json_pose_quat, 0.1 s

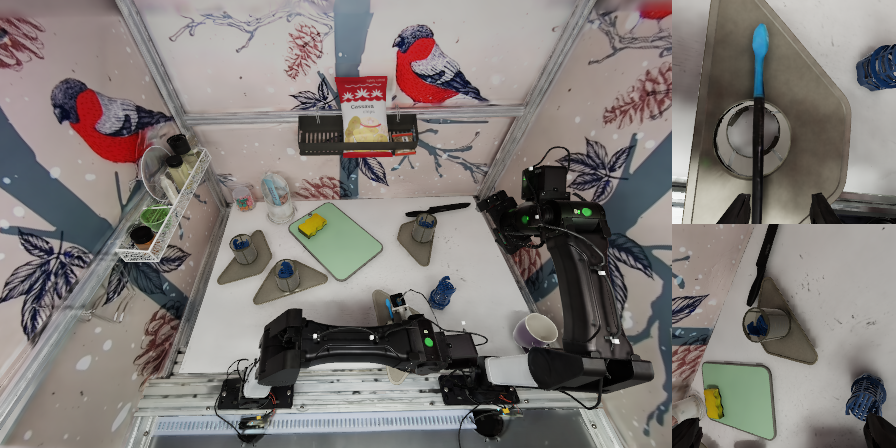R 317 -321 337, 61 2 -79, -69 -48 -54, 88. L 99 -103 154, 49 -11 -87, 17 -96 22, 33. Camera -131 70 880, 65 1 -76, -1 -100 -2
{"right": {"position": [0.317, -0.321, 0.337], "rotation": [0.172, -0.815, 0.481, -0.275], "gripper": 0.088}, "left": {"position": [0.099, -0.103, 0.154], "rotation": [0.087, 0.960, 0.108, 0.244], "gripper": 0.033}}

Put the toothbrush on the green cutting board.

{"right": {"position": [0.316, -0.321, 0.337], "gripper": 0.089}, "left": {"position": [0.101, -0.087, 0.154], "rotation": [0.058, 0.956, 0.109, 0.264], "gripper": 0.032}}
